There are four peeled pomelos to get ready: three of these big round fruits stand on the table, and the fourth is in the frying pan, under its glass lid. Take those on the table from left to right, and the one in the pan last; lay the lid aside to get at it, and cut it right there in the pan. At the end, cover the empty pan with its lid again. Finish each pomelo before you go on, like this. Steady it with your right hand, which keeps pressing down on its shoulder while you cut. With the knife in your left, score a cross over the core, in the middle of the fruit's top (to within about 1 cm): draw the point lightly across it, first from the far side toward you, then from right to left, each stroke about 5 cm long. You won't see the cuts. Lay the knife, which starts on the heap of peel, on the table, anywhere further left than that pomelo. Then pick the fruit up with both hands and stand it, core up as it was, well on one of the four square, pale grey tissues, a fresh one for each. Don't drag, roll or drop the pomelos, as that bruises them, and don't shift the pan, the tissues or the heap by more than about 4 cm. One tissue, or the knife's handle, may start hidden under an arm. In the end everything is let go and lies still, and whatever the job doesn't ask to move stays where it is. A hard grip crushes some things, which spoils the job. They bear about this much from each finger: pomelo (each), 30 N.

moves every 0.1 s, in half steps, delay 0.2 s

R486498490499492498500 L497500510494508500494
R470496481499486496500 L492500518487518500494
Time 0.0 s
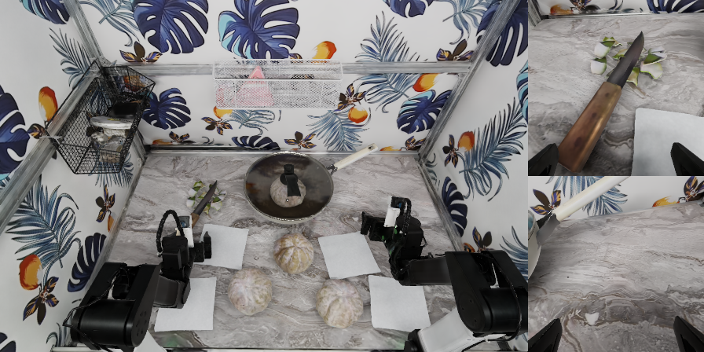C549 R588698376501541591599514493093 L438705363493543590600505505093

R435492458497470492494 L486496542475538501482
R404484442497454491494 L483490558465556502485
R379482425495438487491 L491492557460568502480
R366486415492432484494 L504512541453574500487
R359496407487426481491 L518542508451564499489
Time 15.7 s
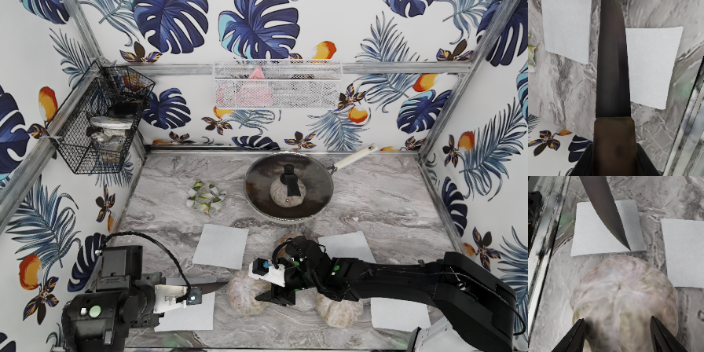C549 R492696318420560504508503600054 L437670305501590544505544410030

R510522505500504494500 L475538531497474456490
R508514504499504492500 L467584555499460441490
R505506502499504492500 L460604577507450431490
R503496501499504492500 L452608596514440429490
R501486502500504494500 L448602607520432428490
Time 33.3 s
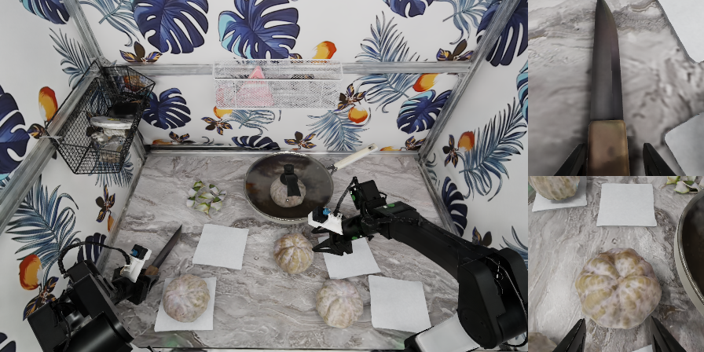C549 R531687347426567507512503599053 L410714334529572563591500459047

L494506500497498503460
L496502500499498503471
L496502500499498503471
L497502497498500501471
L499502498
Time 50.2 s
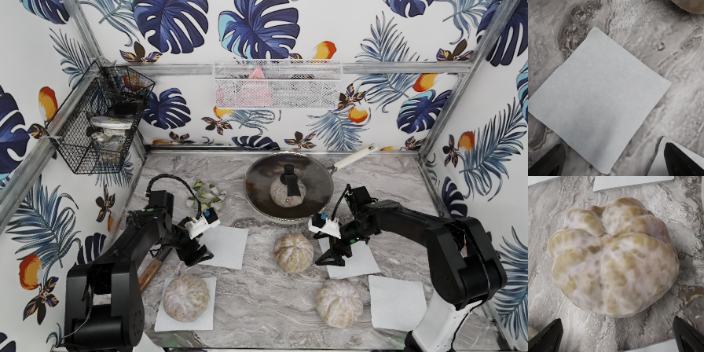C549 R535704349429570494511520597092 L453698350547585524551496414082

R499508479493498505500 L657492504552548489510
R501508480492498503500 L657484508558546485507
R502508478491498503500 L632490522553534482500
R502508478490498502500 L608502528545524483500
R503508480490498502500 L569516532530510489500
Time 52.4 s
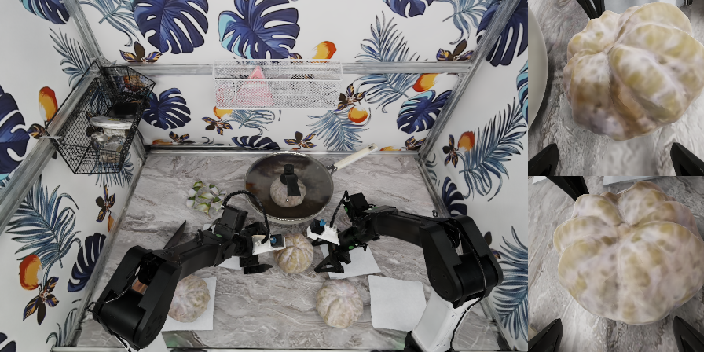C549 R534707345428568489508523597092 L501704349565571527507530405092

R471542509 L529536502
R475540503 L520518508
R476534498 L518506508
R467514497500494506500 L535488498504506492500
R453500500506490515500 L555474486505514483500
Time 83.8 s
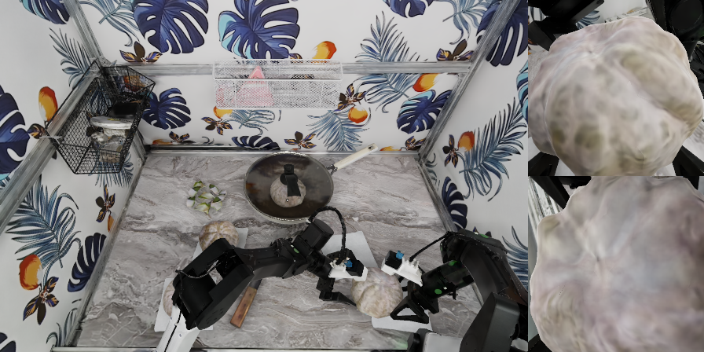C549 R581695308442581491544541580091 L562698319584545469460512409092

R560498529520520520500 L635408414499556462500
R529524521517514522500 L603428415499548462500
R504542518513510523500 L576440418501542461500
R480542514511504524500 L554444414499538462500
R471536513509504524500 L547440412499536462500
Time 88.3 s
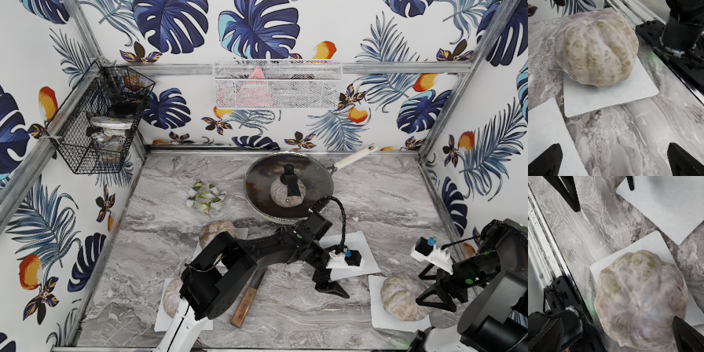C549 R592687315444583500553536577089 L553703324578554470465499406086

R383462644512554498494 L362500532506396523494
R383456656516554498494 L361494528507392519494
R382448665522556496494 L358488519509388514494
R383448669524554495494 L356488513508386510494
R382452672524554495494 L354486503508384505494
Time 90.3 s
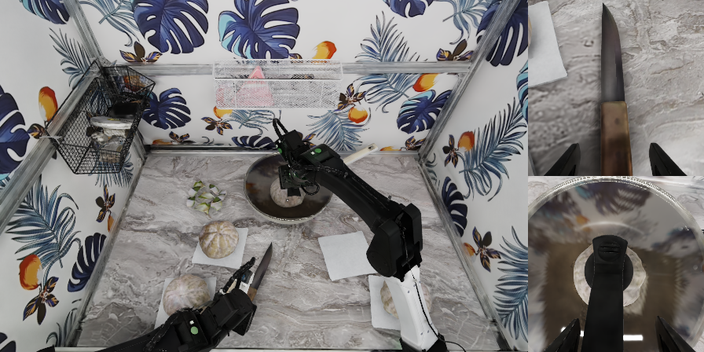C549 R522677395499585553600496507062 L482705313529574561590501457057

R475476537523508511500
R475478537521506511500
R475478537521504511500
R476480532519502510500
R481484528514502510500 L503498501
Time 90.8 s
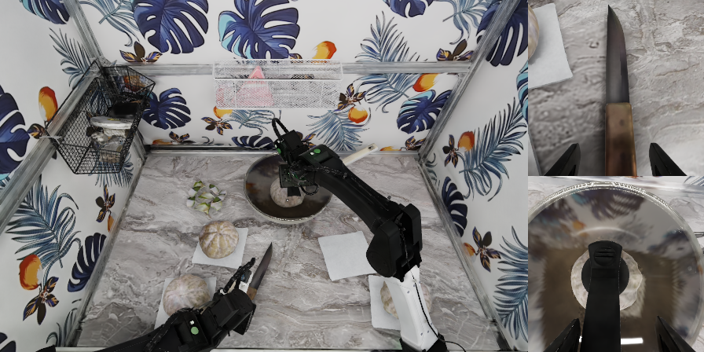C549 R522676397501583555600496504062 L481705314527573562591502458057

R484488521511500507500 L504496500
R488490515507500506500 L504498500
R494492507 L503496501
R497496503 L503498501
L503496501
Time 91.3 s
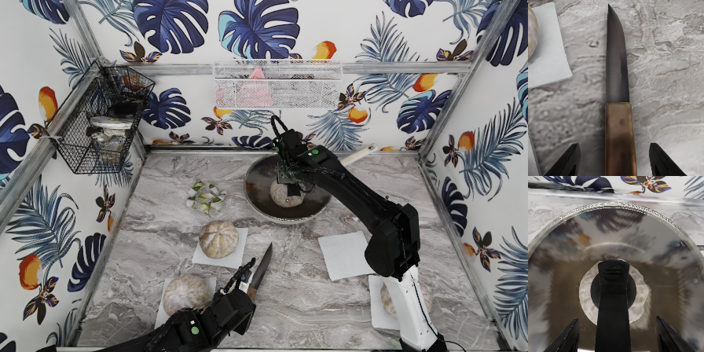C549 R520675400499579561600499502062 L481705314527574562591503458057

L503496501
L502496499
L502498499
L504496499
L502498499
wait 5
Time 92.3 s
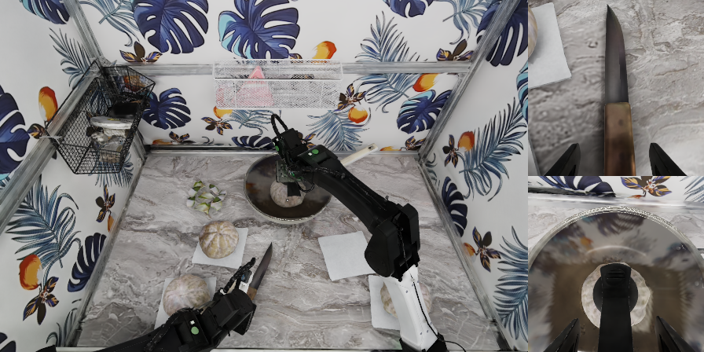C549 R519674401499579562600500502062 L481705314527573562591502458057

R500516504
R498532511
R496546518
R494560525
R494558525
R497548527
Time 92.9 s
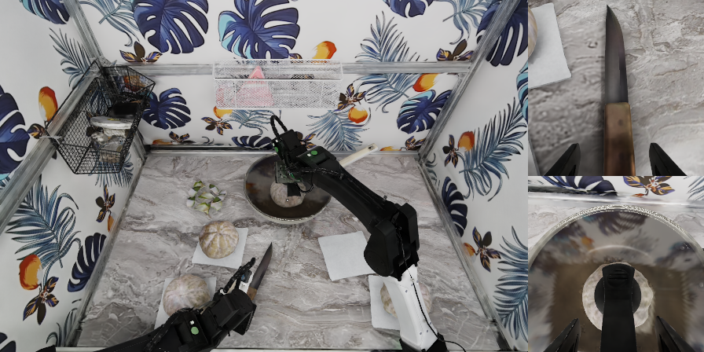C549 R518677401498579561600500503062 L481705314527573562591502458057

R499528520502500499483
R499514515504500499483
R500508511502500499491
R501508508
R500508506
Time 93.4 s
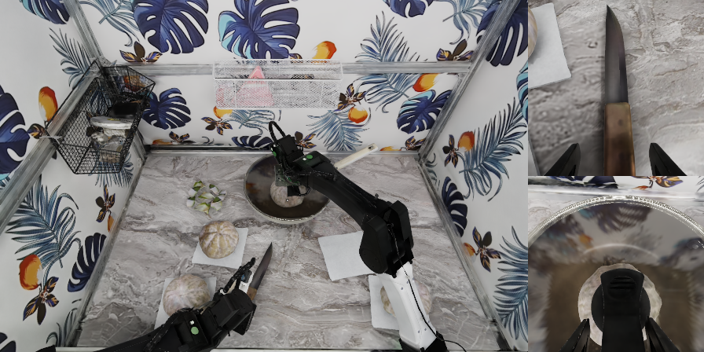C549 R518683404498580560600500502046 L481705314527573562591502458057

R500508506
R500508506502500499460
R502508506501500497460
R498510501500500500470
R496510501500500500470
R498510501500500500470
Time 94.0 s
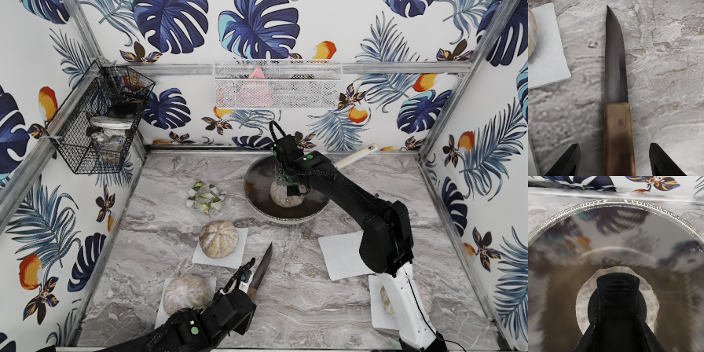C549 R518683405499579561600499502031 L481705314527573562591502458057

R498494501501500502490
R499480503503500503490
R497450503508500504490
R495418504511500507490
R495392504516502509490
R499368503519502510490
R501360504521504511490
R499356509526504514490
R500364511528504513490
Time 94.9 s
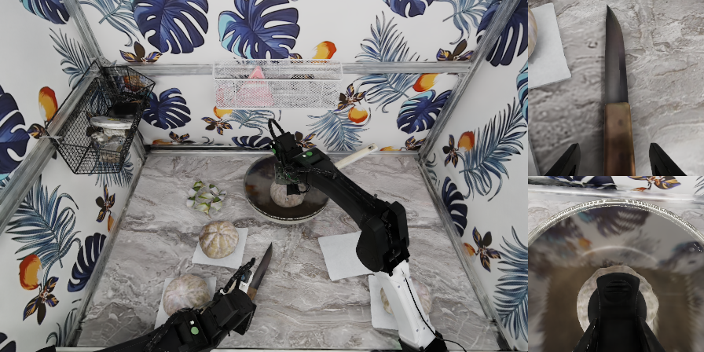C549 R518681405500581559600498503031 L481705314527573562591502458057

R500378511528504513490
R500386511526504514490
R499386513528504513490
R497386514529504515490
R497384514529504515490
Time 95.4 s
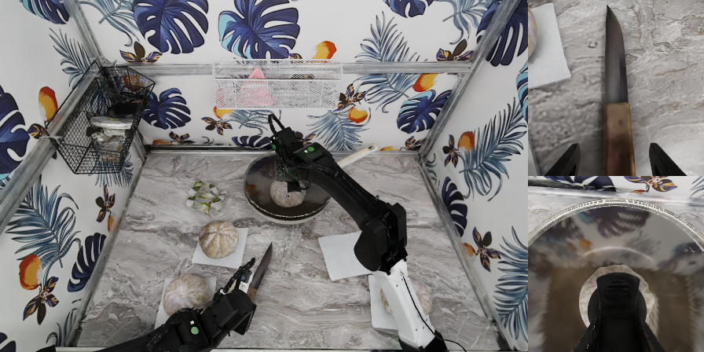C549 R518678404500581559600498503031 L481705314527573562591502458057

R497388514528504513490
R499396513526504514490
R501416508521504509490
R505442502515504505490
R503462503510504503490
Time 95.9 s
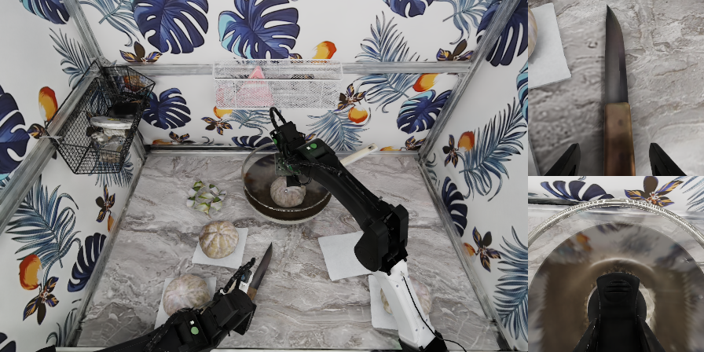C549 R517670406497577564600502503031 L481705314527573562591502458057

R503484501
hold
R498510501
R498510501
R498510501
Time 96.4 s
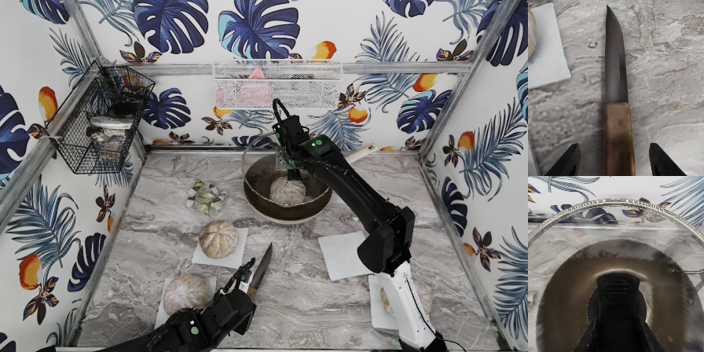C549 R518663406497573569600504501031 L481705314527573562591502458057

R498510501
R498510501
R498510501
R498510501
R498510501
R498508501
R512510487494496502490
R525512476490494502490
R557514447481488505490
R581498425474482512490
R614482417473480514490
R628474421476478515490
R637480437481478513490
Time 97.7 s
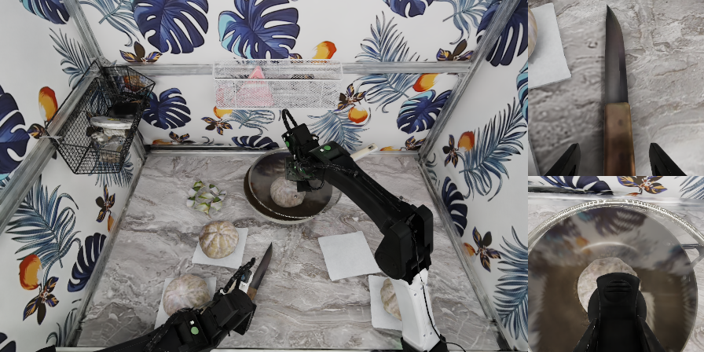C549 R524670398495580560600503504031 L481705314527573562591502458057

R634500446484476508490
R632514466487476505490
R630520482492476503490
R630514499498476501490
R628506510504478500490
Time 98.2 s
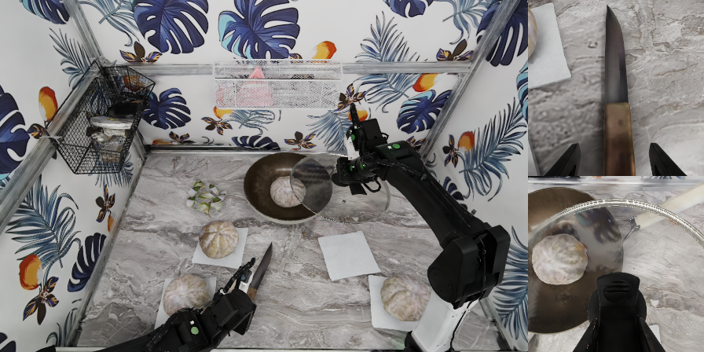C549 R560664388490585552600508505031 L482705314527573562591502458057

R626498517511478500490
R622496523513476500490
R613510522513476501490
R605526525513476501490
R570574527510476505490
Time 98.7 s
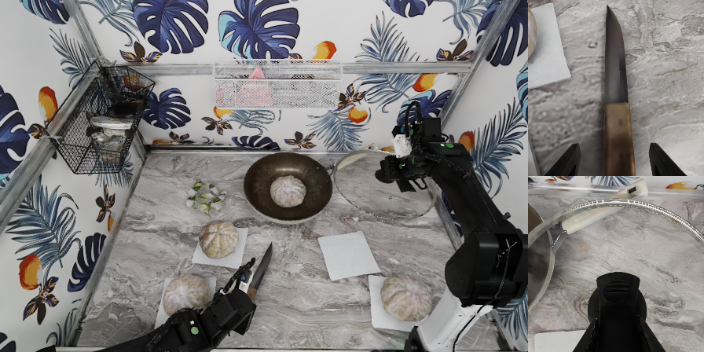C549 R591665392496584555600503504031 L482705314527573562591502458057

R538624529507476506490
R502668523500476511490
R475682520497476514490
R470656522501478515490
R475624524507482512490
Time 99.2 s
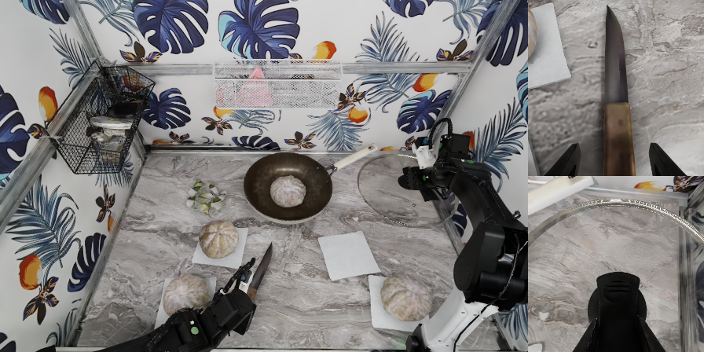C549 R612679393500581559600496506031 L482705314527573562591502458057

R476582528511484513490
R477558525513484512490
R475548520509486514490
R474550510505486513490
R471556498497486514490
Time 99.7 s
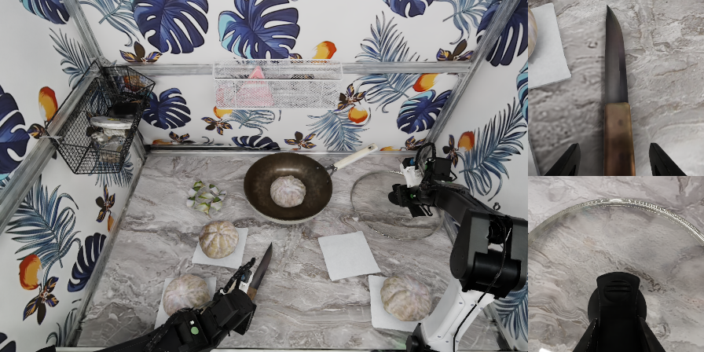C549 R612698395498581559600497508031 L482705314527573562591502458057

R469560486489486517490
R469562479487486517490
R469560475485486516490
R470556477485486516532
R469552479487486517532
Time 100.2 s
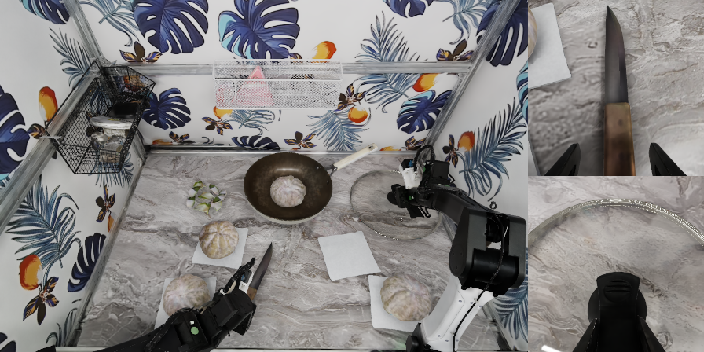C549 R612701396499579561600496508031 L482705314527573562591502458057

R469550479487488517526
R469562467479488518500
R467570457475488518500
R468574454471488519500
R471556451472490517500
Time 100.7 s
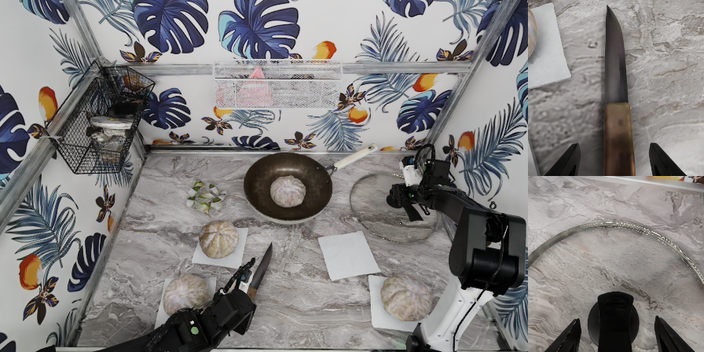C549 R612698400498575566599494509061 L482705314527573562591502458057

R477540449475492513500
R484506451481494511500
R491476452486496509500
R494460455491496505500
R497454463495496504500
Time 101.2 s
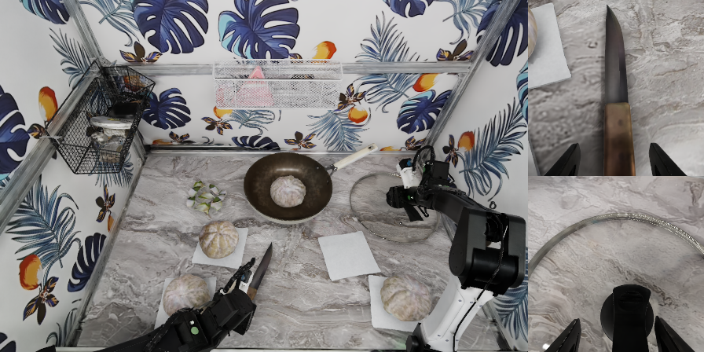C549 R609700397492578562599500513061 L482705314527573562591502458057

R493474470493496505500
R492496473489498506500
R493508475488498507500
R494508477488498507500
R494506479489498506500
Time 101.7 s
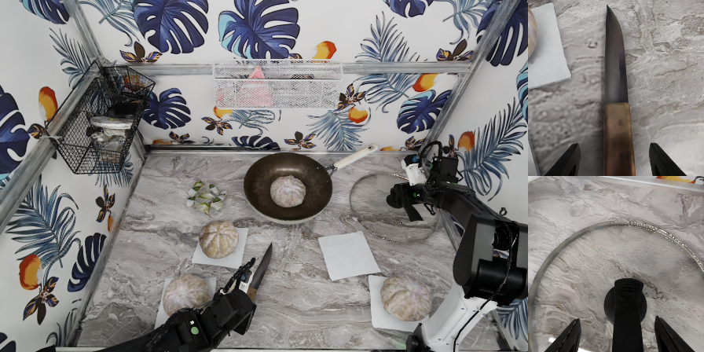C549 R610692395491576564599499514061 L482705314527573562591502458057

R495506481491500503500
R496506482491500503500
R495504487494500502500
R497500491
R499496496
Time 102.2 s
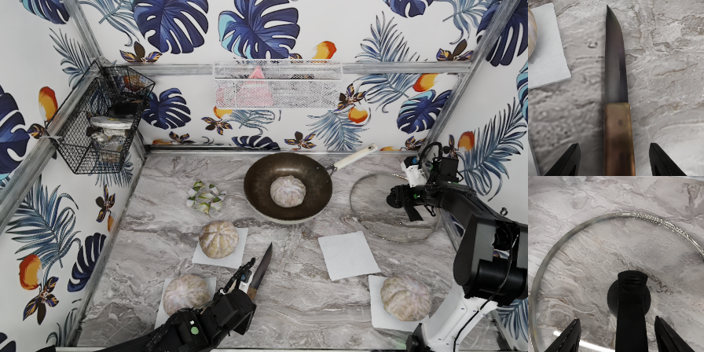C549 R609693393490578561599501515061 L482705314527573562591502458057

hold
hold
hold
hold
R500504500
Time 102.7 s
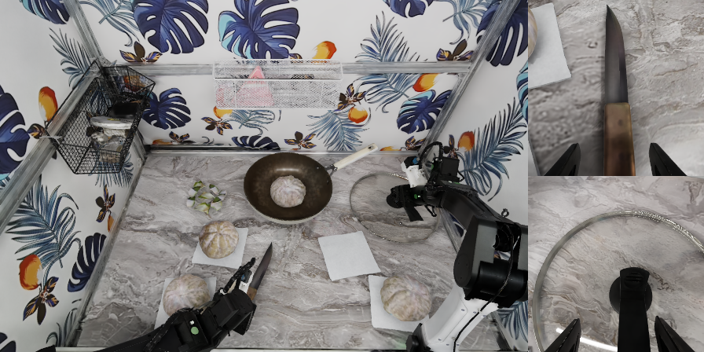C549 R609693392489579560599502515061 L482705314527573562591502458057

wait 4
R482502502501492502500
R463500505501484504500
R422498514505464507500
R385496519508448510500
R350492526511430513500
R335492531514422514500
R328498532513418517495
R326504526511416517495
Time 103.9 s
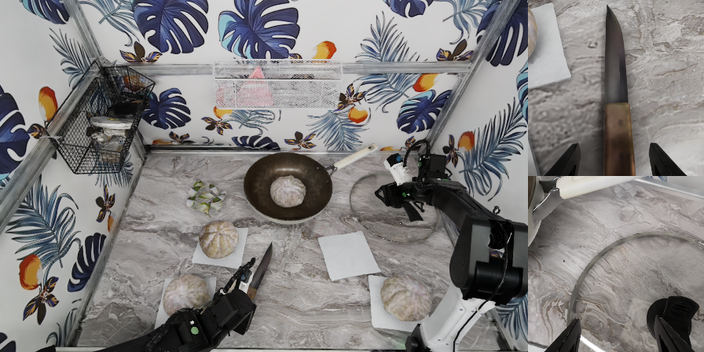C549 R592690395471575560592505539061 L482705314527573562591502458057

R326504520511414517495
R327502517511414517500
R329502510509416518500
R334504506506416517500
R354510497503426514500
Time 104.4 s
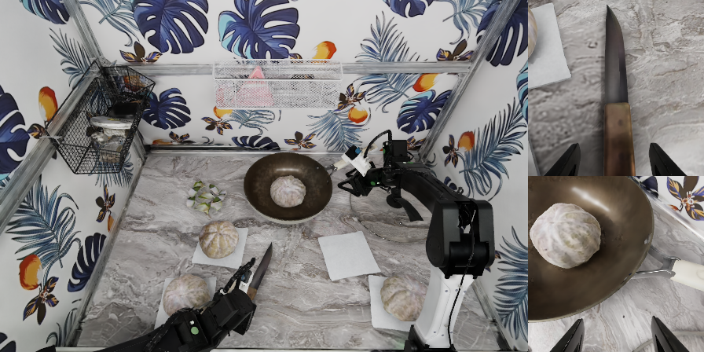C549 R559687404437564543559504581056 L482705314527573562591502458057

R374516489499434513500
R411524478493450509500
R437526474490462508500
R465530470485476506500
R481530473484486504500
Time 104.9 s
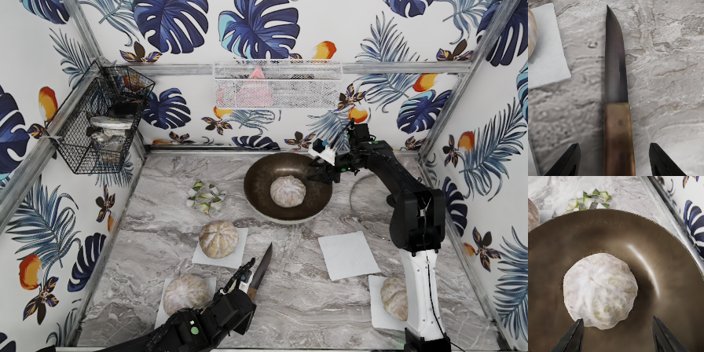C549 R533684410420556519521497598056 L482705314527573562591502458057

R489530476485492501500
R489530483487494500500
R490528485488494502500
R489528487488496502500
R490526489490496502500
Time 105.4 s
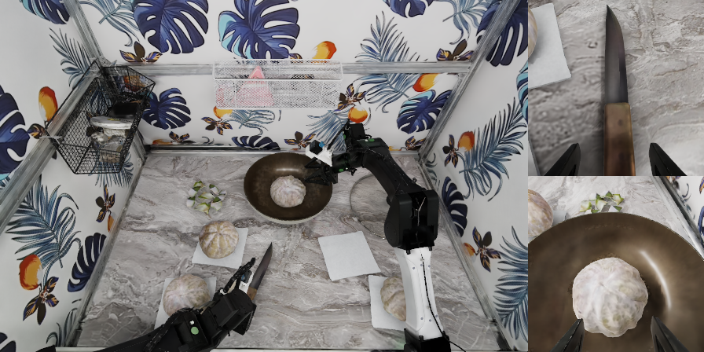C549 R531684408418556513515499599056 L482705314527573562591502458057

R491518493494498500500
R496508495
hold
hold
hold
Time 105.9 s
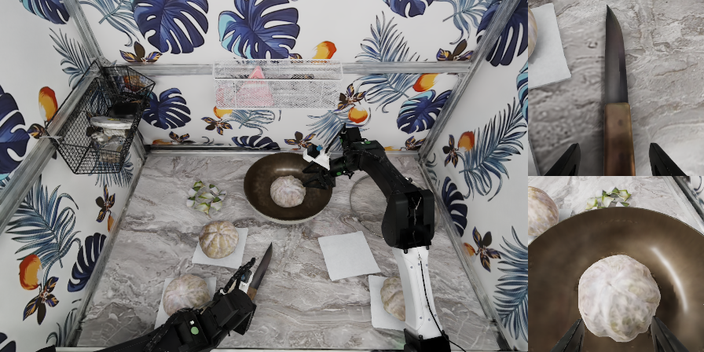C549 R529688406418556509513503599056 L482705314527573562591502458057

hold
L504516505
L505532509
L507552512
L507566514
L509552518
L516532520
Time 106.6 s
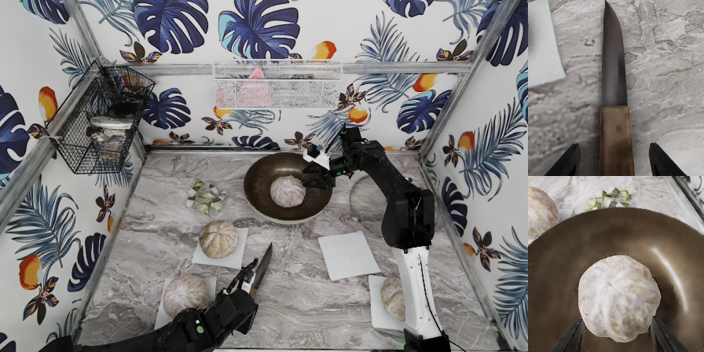C549 R529688406418556509513504599056 L482710315526574562591503458057

R501496502 L514510516504502492490
R501494502 L509506507502502495490
R499494503 L502508499501502497494
R499494503 L496512495
R501494502 L493516492
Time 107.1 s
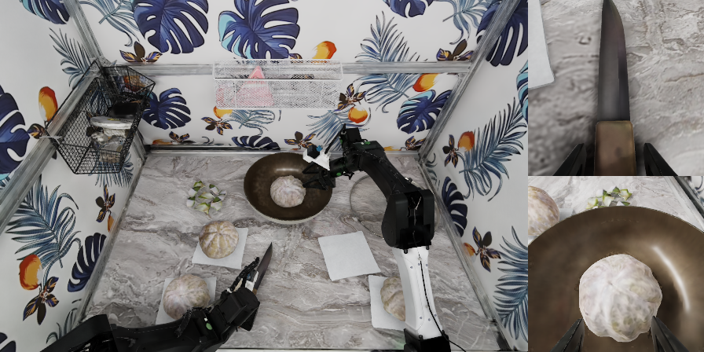C549 R529688406418556509513504599056 L485714318528572563591501459048

R501494502 L490518491496502506500
R501494502 L493516492495502504460
R499496503 L496510495497502503460
R501494502 L497506497499502503471
R501496502 L497506497499502503471
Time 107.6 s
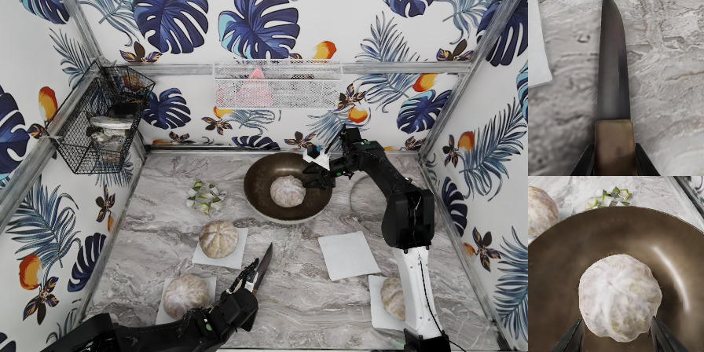C549 R529688406418556509513504599056 L484715318528572563591501458030

R501496502 L497506497498500501471
R501496502 L495506498
R498496501 L495506498
R501496502 L494506496
R501496502 L494506496
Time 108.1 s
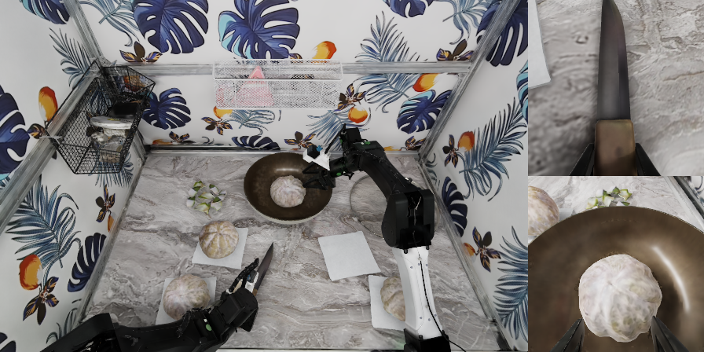C549 R529688406418556509513504599056 L485715318529572563591501458030

R501496502 L497488492
L501470491
L506436493498502505490
L514400503500502504490
L517360534505508507490
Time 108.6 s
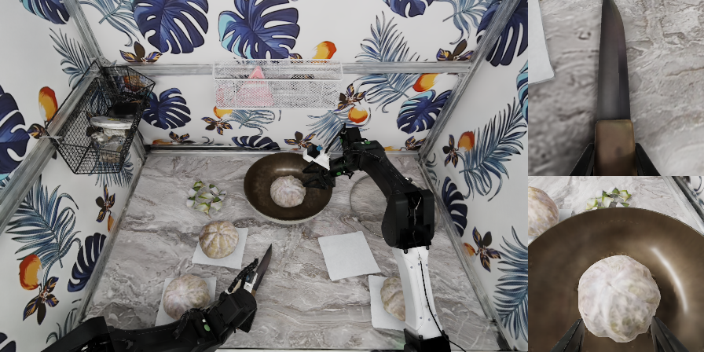C549 R529688406418556509513503599056 L484715317528573562591502458030

L508340557506516511490
R492512501 L490340572504522522490
R483524500 L485342574503528526490
R477540500 L488346571503534531490
R469558497 L489352568501536532490
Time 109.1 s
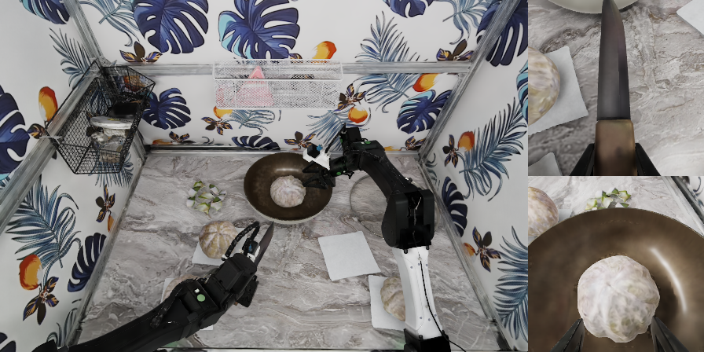C549 R529688406418556510513502599056 L484689327525575562589508455030

R473556495 L489356574501540536490
R480550499 L487356581501542538490
R492546501 L489372596503548548490
R498546501 L488390605504554556490
R500548496495502498500 L489440619502560570490
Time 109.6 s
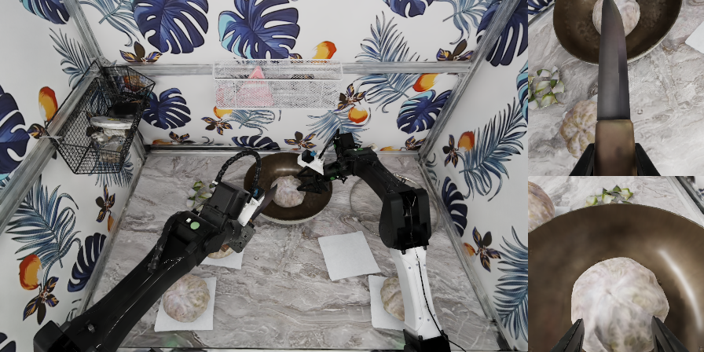C549 R525693406417555509512501599056 L481660348519579558577525441030

R502550495492502496500 L490482628502564580490
R502544493492502496500 L489522626504564586490
R500536496492502496500 L489540626507564587490
R502536495492502496500 L494538598509550569490
R502536495492502496500 L504528580512536551490
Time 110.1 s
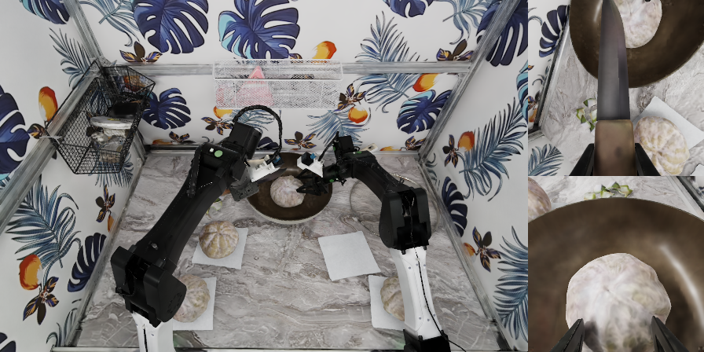C549 R525696406417554510512501599056 L483655374506585553542546422030

R500536496492502496500 L508512550515522529490
R500536496492502496500 L516494539518512515490
R502536495492502496500 L513482529517506506490
R502536495494502496500 L513484525514502503490
R502534495495502493500 L513484523513500501490
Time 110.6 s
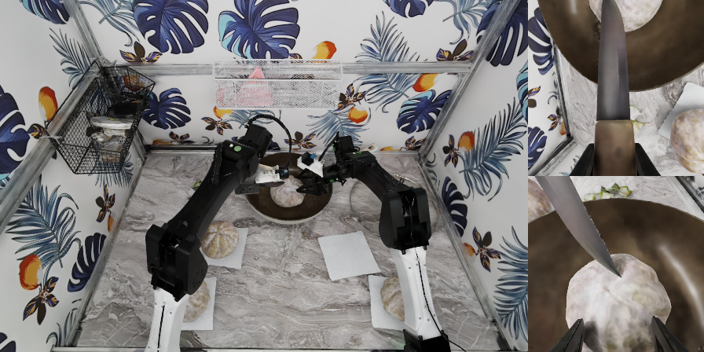C549 R525696406416553510512501599056 L483667387492585551506552415030

R502532495495502491500 L513484523513500501490
R502532495496502489500 L513484523513498501490
R502532495496502489500 L513484523513498501490
R502532495496502489500 L512486521513498500490
R503530497497502491500 L506488517510498498490
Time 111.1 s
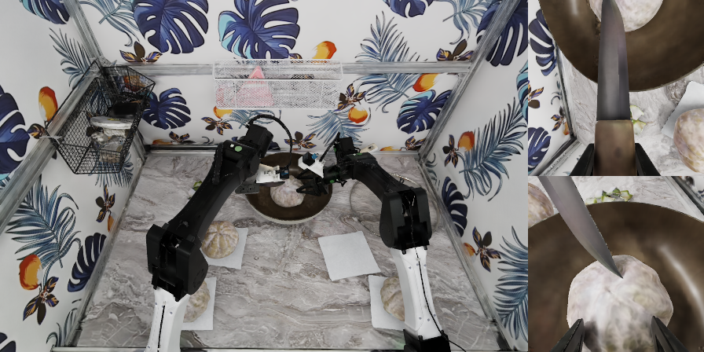C549 R525696406415551509512502599056 L483667387492585552504552415030

R506530498497502491500 L501484504506498498490
R506530498496502489500 L499482496
R506530498496502489500 L500484494
R506530498496502489500 L500486494
R506530498496502489500 L499490492
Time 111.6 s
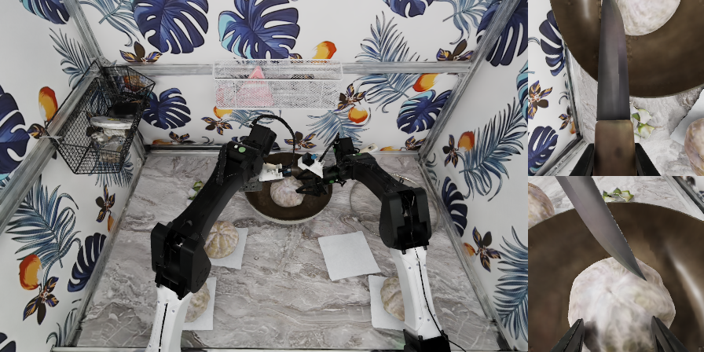C549 R524696406415551509512503599056 L485667391491582556504557418030

R506530498497502491500 L499490492
R506530498497502491500 L499490492
R506530498496502489500 L499490492
R506530498496502489500 L500490494
R506530498497502491500 L500490496
